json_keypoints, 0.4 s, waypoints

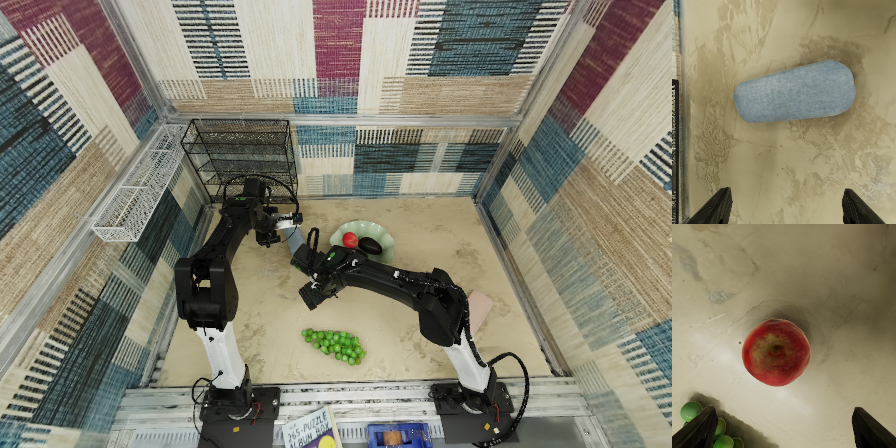R 270 93 85, 20 14 -97, 59 -81 0, 83. L 470 244 143, 41 -20 -89, -91 -13 -39, 66. Camera -113 59 882, 63 -1 -77, -2 -100 0
{"right": {"points": [246.0, 76.9, 201.5, 239.7, 135.1, 84.8, 299.8, 51.9, 85.3]}, "left": {"points": [421.0, 268.4, 249.4, 431.0, 238.9, 125.8, 509.3, 249.9, 159.4]}}

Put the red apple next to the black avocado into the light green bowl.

{"right": {"points": [244.4, 84.5, 203.0, 240.3, 145.6, 87.5, 301.1, 61.6, 87.4]}, "left": {"points": [421.0, 268.4, 249.4, 431.1, 239.0, 125.9, 509.1, 249.9, 159.3]}}
